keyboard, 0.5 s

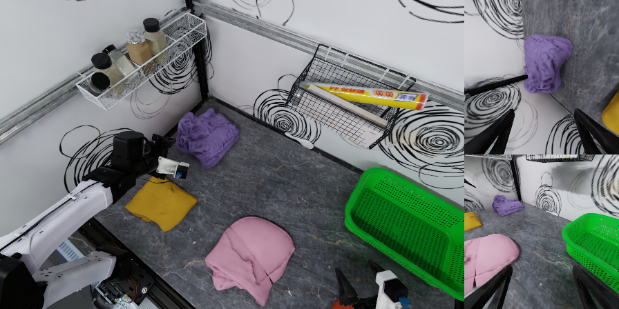R 317 621 42, -19 27 94, 98 1 19, 92. L -208 607 387, 35 61 71, -28 79 -54, 91. Camera 766, 0 85 53, 100 0 0

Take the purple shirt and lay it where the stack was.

-
